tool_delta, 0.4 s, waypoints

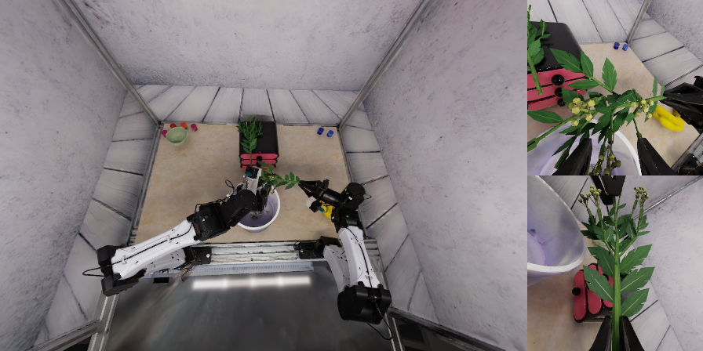R 195 647 254, -88 7 46, 20 -84 51, 7. L 35 599 223, 55 46 70, 84 -32 -45, 40. Camera 900, 6 91 41, 100 -6 0

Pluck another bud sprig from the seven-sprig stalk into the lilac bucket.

R500500500500500500493 L502500504499500498501
